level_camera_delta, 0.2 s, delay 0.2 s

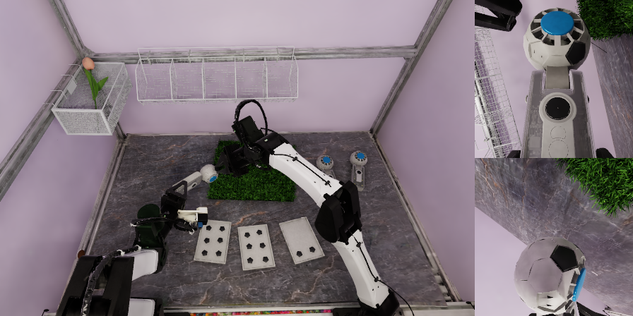R -66 711 548, -69 71 15, 35 51 -78, 18. L -181 729 478, 29 12 95, -24 97 -5, 46. Camera 878, -1 77 64, 100 1 0

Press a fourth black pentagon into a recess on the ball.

R500504500499500500494 L500500500500500500454
